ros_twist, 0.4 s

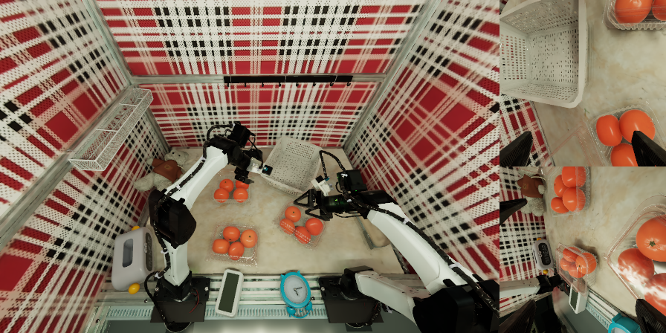R 237 -148 200, 19 77 -62, -4 -62 -78, 94. L 396 26 226, 22 -51 -83, -79 40 -46, 94. Camera -51 54 796, 64 0 -77, -1 -100 0

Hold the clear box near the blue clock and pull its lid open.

right_twist: {linear: {x: -0.056, y: -0.070, z: -0.028}, angular: {x: 0.00, y: 0.16, z: -0.17}}
right_gripper: {position: 0.094}
left_twist: {linear: {x: -0.063, y: -0.082, z: -0.055}, angular: {x: 0.05, y: 0.17, z: -0.30}}
left_gripper: {position: 0.094}
